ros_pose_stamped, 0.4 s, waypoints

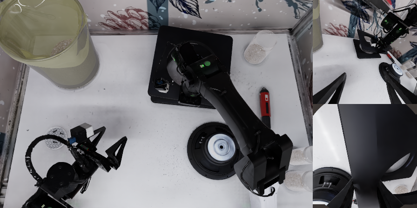R 418 -95 115, 11 3 -99, 98 -16 11, 48. L 263 139 195, 79 -55 -27, -42 -81 42, 86. Camera 147 2 848, 31 1 -95, 0 -100 -1
right_pose: {position: {x: 0.4182, y: -0.0953, z: 0.1154}, orientation: {x: 0.758, y: 0.649, z: 0.053, w: 0.027}}
right_gripper: {position: 0.0481}
left_pose: {position: {x: 0.2632, y: 0.1389, z: 0.1950}, orientation: {x: 0.794, y: -0.063, z: 0.523, w: 0.303}}
left_gripper: {position: 0.0855}

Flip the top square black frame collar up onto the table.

right_pose: {position: {x: 0.3907, y: -0.0655, z: 0.1861}, orientation: {x: 0.812, y: 0.571, z: 0.115, w: -0.033}}
right_gripper: {position: 0.0033}
left_pose: {position: {x: 0.2585, y: 0.1290, z: 0.1979}, orientation: {x: 0.781, y: -0.039, z: 0.493, w: 0.380}}
left_gripper: {position: 0.0846}
